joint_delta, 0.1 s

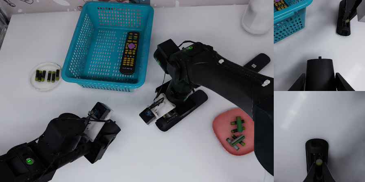R joints 33 115 86 -61 -11 -97, 295 -78 55, -13 17 -98, 78 62 0, 9. L joints -42 61 23 -3 -2 -2, 223 102 83, 56 -48 -68, -65 -76 1, 49. Camera 10 -15 724, 47 4 -88, 3 -100 -3

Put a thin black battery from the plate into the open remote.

R499502498498501501491 L500500500500500500497
